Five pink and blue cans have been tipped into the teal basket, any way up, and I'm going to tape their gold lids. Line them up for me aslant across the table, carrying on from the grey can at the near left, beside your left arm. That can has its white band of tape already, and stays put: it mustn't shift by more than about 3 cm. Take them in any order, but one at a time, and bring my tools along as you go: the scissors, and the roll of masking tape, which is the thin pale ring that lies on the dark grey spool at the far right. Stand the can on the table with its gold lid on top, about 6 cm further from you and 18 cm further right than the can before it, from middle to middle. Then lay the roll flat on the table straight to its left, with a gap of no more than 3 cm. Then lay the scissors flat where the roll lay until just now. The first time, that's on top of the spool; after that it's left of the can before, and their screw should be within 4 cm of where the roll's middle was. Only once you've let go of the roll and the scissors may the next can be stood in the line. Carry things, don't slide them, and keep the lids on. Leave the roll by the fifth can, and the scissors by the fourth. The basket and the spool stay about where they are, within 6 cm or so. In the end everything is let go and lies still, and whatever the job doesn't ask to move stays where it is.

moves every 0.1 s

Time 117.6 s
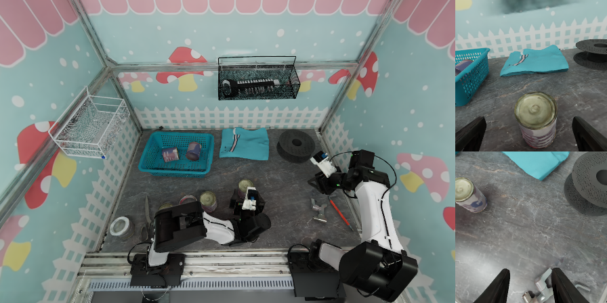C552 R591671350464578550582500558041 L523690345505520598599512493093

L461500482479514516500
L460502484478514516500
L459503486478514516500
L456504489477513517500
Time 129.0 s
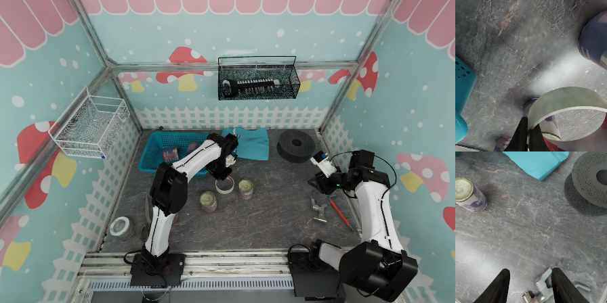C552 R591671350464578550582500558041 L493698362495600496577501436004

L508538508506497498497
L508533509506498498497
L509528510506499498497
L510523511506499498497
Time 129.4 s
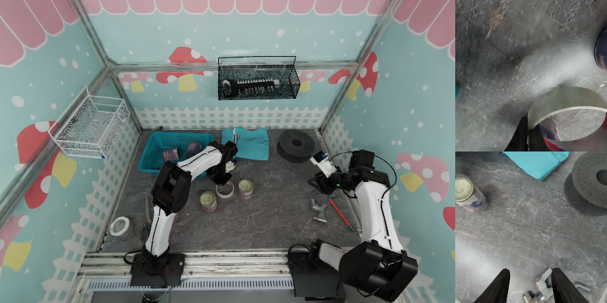C552 R591671350464578550582500558041 L493708363496600496577501437004

L508520509506499498497
L507518507505499499497
L506515506505499499497
L506513506504500499497
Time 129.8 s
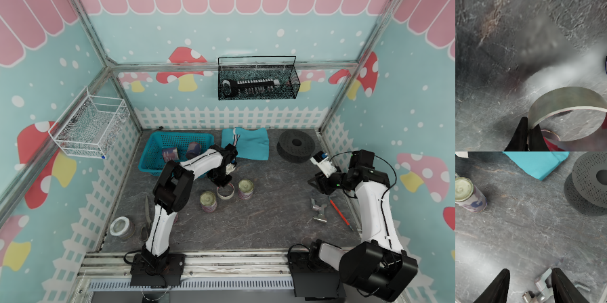C552 R591671350464578550582500558041 L494714363496600497578501437004

L506512505504500499497
L505511504504500499497
L504511503504500500497
L504510503503500500497
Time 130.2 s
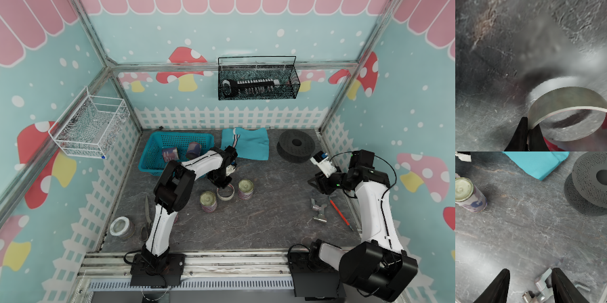C552 R591671350464578550582500558041 L494717363497600498578501437004

L505507504503500500497
L505505504503500500497
L504502503504500500497
L504501503504500499497
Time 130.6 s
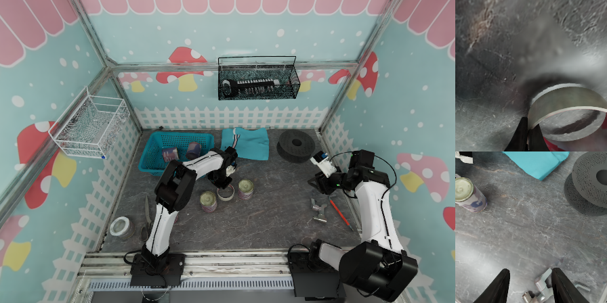C552 R591671350464578550582500558041 L494718364497600498578501437004

L504500503504500500497
L504499503503500500497
L504498503503500500497
L503498503
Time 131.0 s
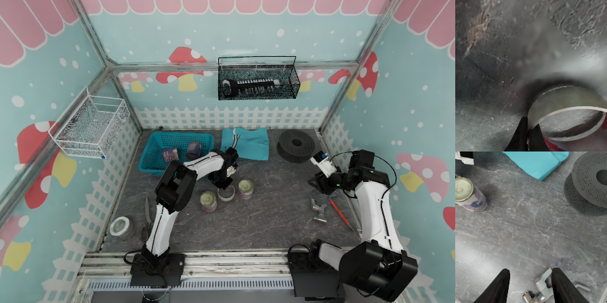C552 R591671350464578550582500558041 L495719364496600499577502437004

L502498502
L501498502
L500498501
hold
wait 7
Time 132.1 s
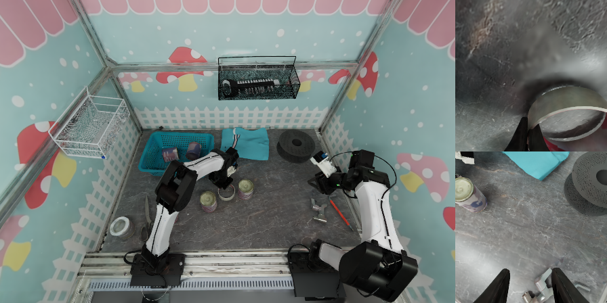C552 R591671350464578550582500558041 L495719364496600500578503437004

L500498500500500499527
L500498500500500499527
L500498500500500499519
hold
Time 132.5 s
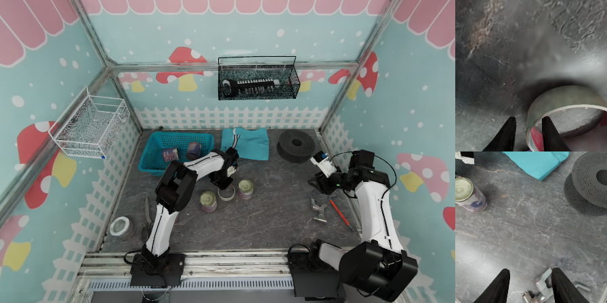C552 R591671350464578550582500558041 L495719364496600500578503437029

hold
hold
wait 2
L501490499
L501480499500499500500
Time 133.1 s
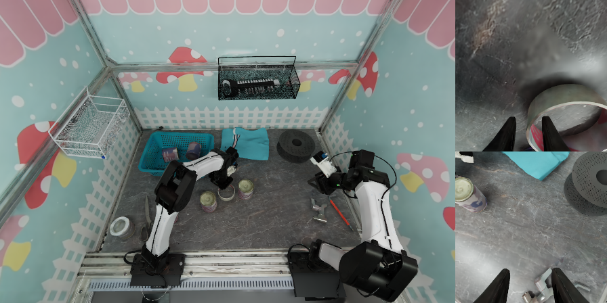C552 R591671350464578550582500558041 L495717364496600501578503437029

L497463496502496499500
L495448495504492497500
L485438490507488495500
L476436487509485493500
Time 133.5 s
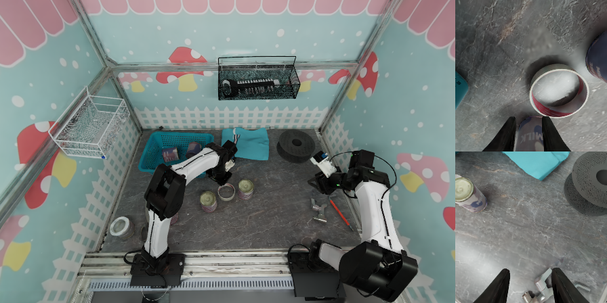C552 R591671350464578550582500558041 L494701363502600508581503442029

L466440483507483494500
L457447483503482496500
L454452484499481499500
L453456482495482501500
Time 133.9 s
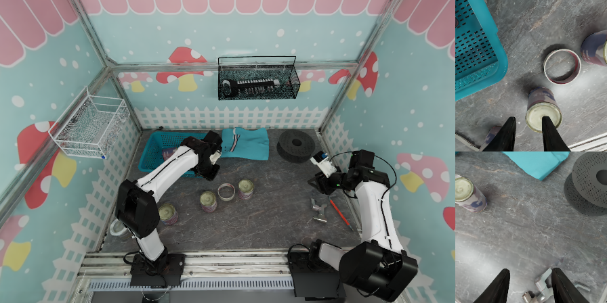C552 R591671350464578550582500558041 L481681358506599516590502456029

L451457480493482502500
L449455480494483501500
L450465478494485501500
L453476476494487501500
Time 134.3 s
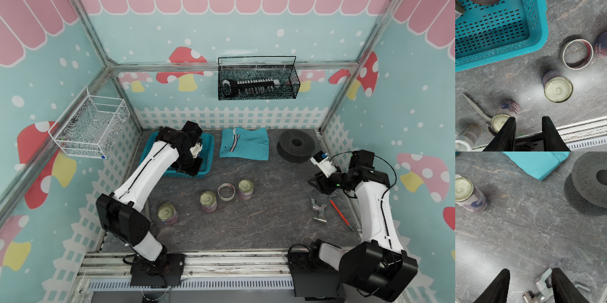C552 R591671350464578550582500558041 L466667353503599515596501472029

L457485477494489502500
L472493485495493501500
L471503486495493501500
L468511487496493501500
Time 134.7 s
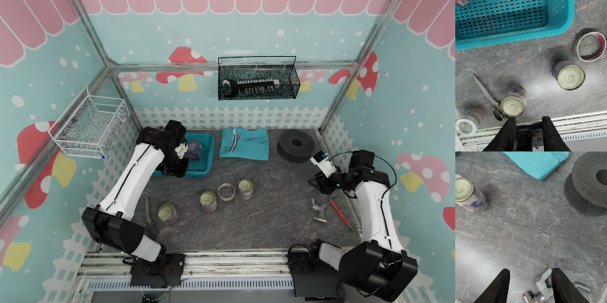C552 R591671350464578550582500558041 L455663347501599512598501483029

L460516485496492502500
L472511491497495501500
L475515495499496501500
L475522496499495501500
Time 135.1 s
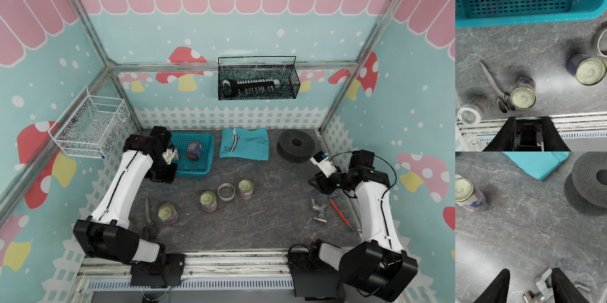C552 R591671350464578550582500558041 L445667342499600509600502491029

L468530493498493501500
L476522497499495501500
L478523501501495500500
L478528501501495500500
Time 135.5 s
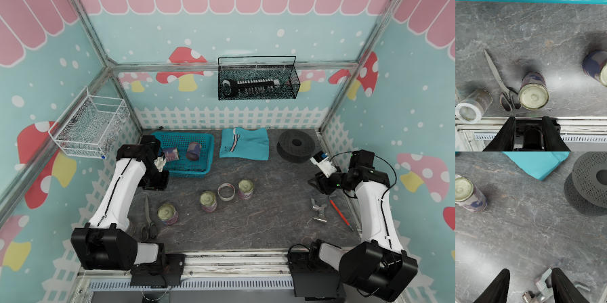C552 R591671350464578550582500558041 L436675339498600506600502499029

L473535498500492500500
L480527501500495500500
L481527503501495500500
L480529503501495500500
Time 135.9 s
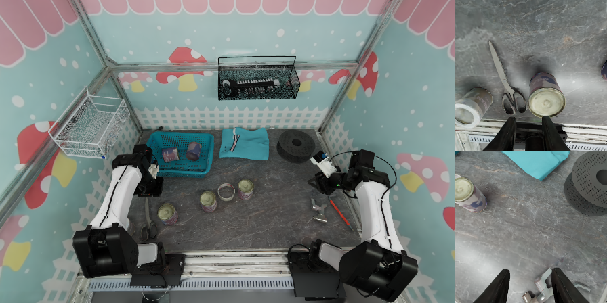C552 R591671350464578550582500558041 L429684336497600504600502507029

L475536498500492500500
L481528500500494500500
L481528501498495499500
L479530501494494499500
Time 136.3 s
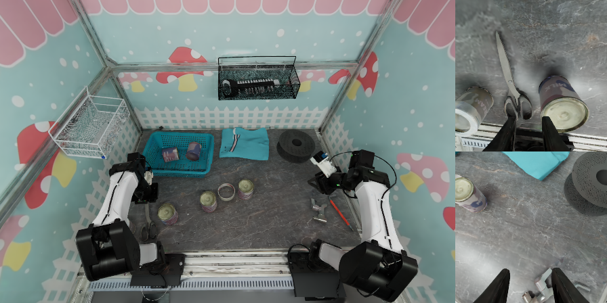C552 R591671350464578550582500558041 L423692333497600502599502516029

L477536497490493497500
L483532496490495497500
L486527496492497497500
L488523497494497498500
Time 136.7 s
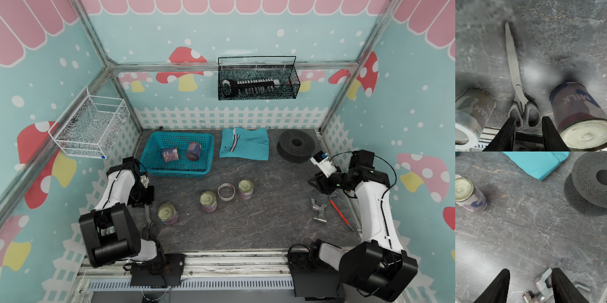C552 R591671350464578550582500558041 L418701332500600494597502522029

L488523495493497497500
L490523495493497497500
L491520495493498497500
L493517496494499498500
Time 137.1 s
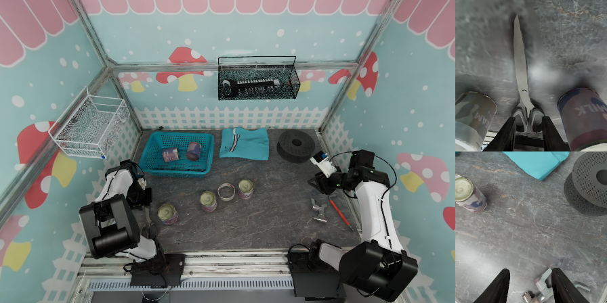C552 R591671350464578550582500558041 L415705331502599489597501526029

L494516495495499498500
L495515495495499498500
L494515494494498498500
L494515494494498498500
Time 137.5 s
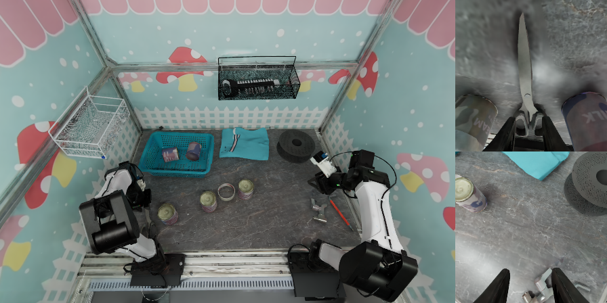C552 R591671350464578550582500558041 L413708331503599487596500527029

L496513495495499498500
L497510496496500498500
L499508495496500498500
L499508495496500498500
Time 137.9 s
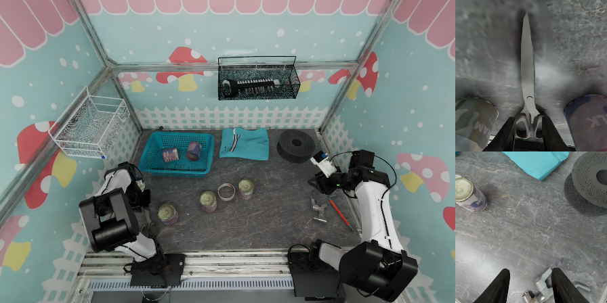C552 R591671350464578550582500558041 L413709331504599487596500528029

L499508495496500499500
L499508495496500498500
L499506496496500499500
L499504497
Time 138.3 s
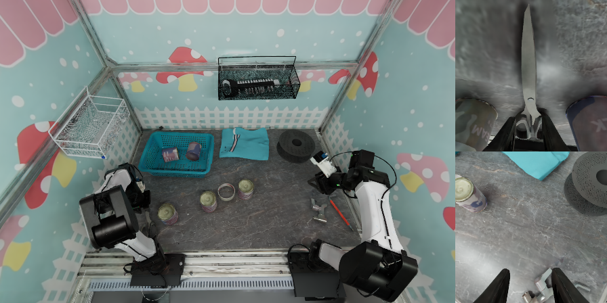C552 R591671350464578550582500558041 L412711330505599484596500528029

hold
hold
hold
L501508498500499500513
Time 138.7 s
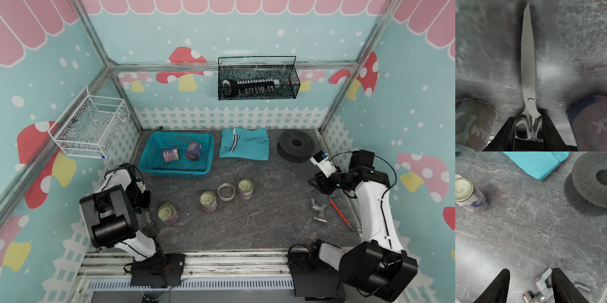C552 R591671350464578550582500558041 L412711330505598483596499528032

L502514497500498500513
L502518497500497500507
L500514500
L499512503502497501500
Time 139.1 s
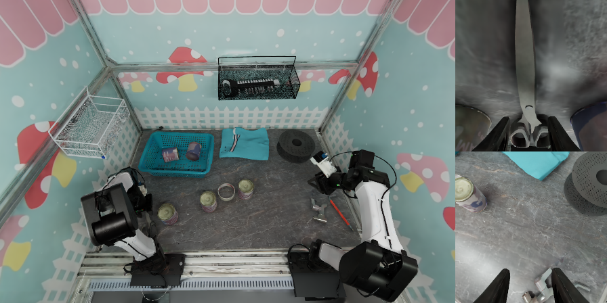C552 R591671350464578550582500558041 L413716328506598482596499528042

L499510504502497501500
L499510502
L499510502
L500510501
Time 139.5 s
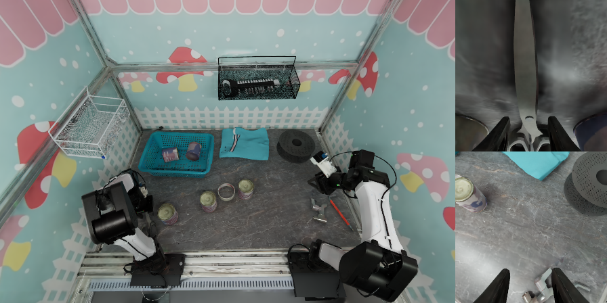C552 R591671350464578550582500558041 L413719328506598482596499528042

L500510501
L500507501
L499504502
L499501503
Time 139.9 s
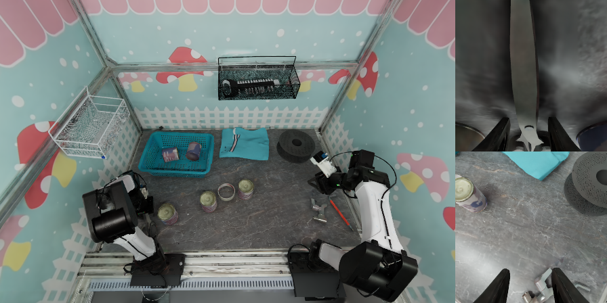C552 R591671350464578550582500558041 L413721328506598483596499528042

L499501502
L499501502
L499501502
hold
hold
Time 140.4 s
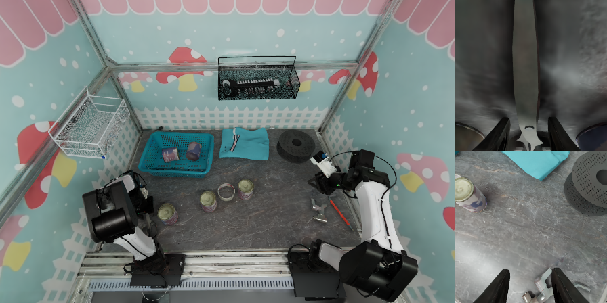C552 R591671350464578550582500558041 L413721328506598483596500530042

hold
hold
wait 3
L499501501500500500460
L499500501501500500460
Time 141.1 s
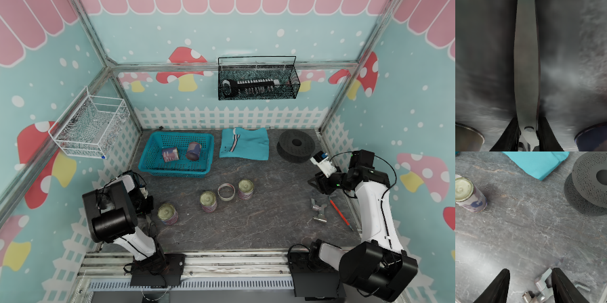C552 R591671350464578550582500558041 L413721328506598483595499531019

L500499501500500500479
L500499500500501501484
L500499500500501501484
L500499500500501500484
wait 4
L500486500
L500474500
L503454499500502502490
